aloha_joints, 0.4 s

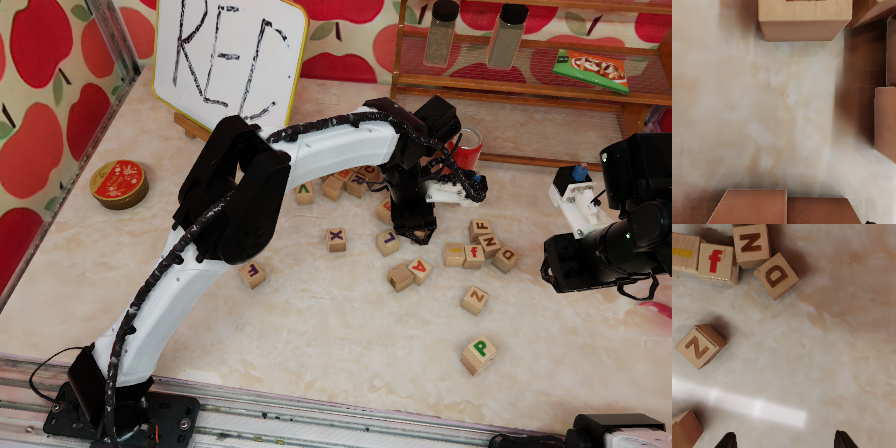R joints 8 61 52 -62 -2 -7, 224 -267 147, 33 7 -94, 27 -96 2, 45. L joints -44 141 121 -55 12 40, 364 -92 26, 3 -32 -95, -100 -9 0, 59. Camera -118 -8 695, 57 7 -82, 12 -99 0
[-0.764, 2.465, 2.108, -0.956, 0.216, 0.695, 0.62, 0.136, 1.073, 0.912, -1.077, -0.031, -0.128, 0.48]

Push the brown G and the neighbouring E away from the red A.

[-0.756, 2.460, 2.099, -0.951, 0.233, 0.712, 0.79, 0.129, 1.080, 0.910, -1.075, -0.048, -0.134, 0.48]
